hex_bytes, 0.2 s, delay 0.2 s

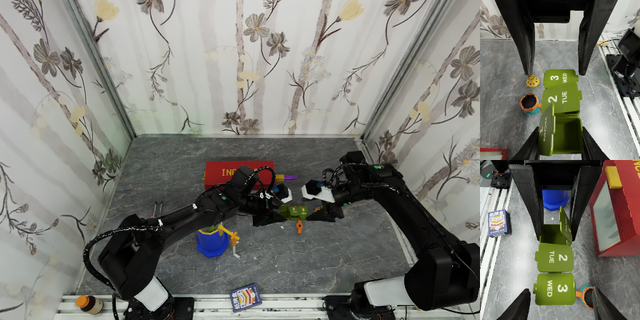R 222 684 367, -72 70 -1, -2 -1 100, 61. L 139 703 360, 87 49 0, 2 -2 -100, 39. Camera 891, 1 77 63, 100 -1 0

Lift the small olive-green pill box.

86381F79E70190C87C94E8238187C491D85969DA3B
